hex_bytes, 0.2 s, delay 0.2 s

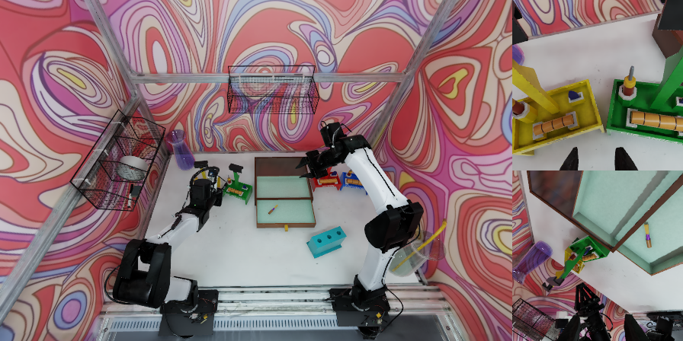R 166 632 519, -58 78 21, 34 47 -81, 34. L -186 752 522, 6 54 84, 98 11 -14, 25. Camera 885, -1 77 64, 100 1 0

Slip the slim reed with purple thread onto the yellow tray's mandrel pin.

86A83F7F182F8C7718A1585196A7B878B7038AFBA6
